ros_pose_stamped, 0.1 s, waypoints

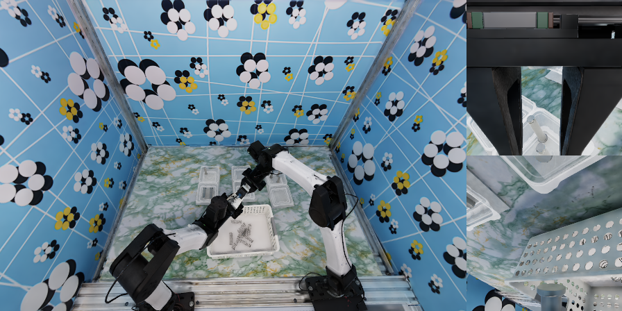R 361 -12 142, -16 54 -82, -69 -66 -30, 25. L 339 4 151, 72 -63 -28, -69 -66 -30, 11. Camera -74 84 878, 66 -7 -75, -10 -99 1
right_pose: {position: {x: 0.3613, y: -0.0119, z: 0.1419}, orientation: {x: -0.892, y: 0.340, z: 0.181, w: 0.235}}
right_gripper: {position: 0.0254}
left_pose: {position: {x: 0.3395, y: 0.0039, z: 0.1508}, orientation: {x: 0.694, y: -0.396, z: 0.589, w: 0.121}}
left_gripper: {position: 0.0108}

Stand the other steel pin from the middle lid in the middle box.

right_pose: {position: {x: 0.3639, y: -0.0220, z: 0.1579}, orientation: {x: -0.893, y: 0.340, z: 0.179, w: 0.234}}
right_gripper: {position: 0.0314}
left_pose: {position: {x: 0.3431, y: 0.0086, z: 0.1549}, orientation: {x: 0.697, y: -0.390, z: 0.589, w: 0.124}}
left_gripper: {position: 0.0000}
